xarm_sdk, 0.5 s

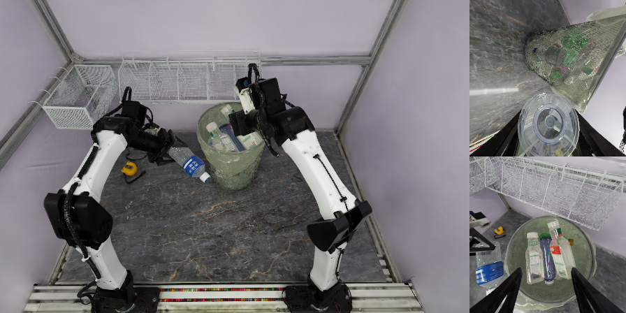R 436 -67 380, 72 38 -58, 47 -88 0, 74. L 403 148 257, 23 -68 -70, 34 -62 71, 61. Camera -121 -40 885, 62 0 -78, -1 -100 0
right.set_servo_cartesian([435.9, -66.6, 380.2, 179.9, -54.3, 28.2])
right.set_gripper_position(677)
left.set_servo_cartesian([403.2, 147.7, 257.1, 134.6, 5.1, 23.7])
left.set_gripper_position(559)

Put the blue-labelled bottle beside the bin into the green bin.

right.set_servo_cartesian([393.5, -134.3, 346.4, 182.5, -46.0, 19.0])
right.set_gripper_position(682)
left.set_servo_cartesian([397.1, 131.9, 355.2, 126.7, -1.8, 33.2])
left.set_gripper_position(517)
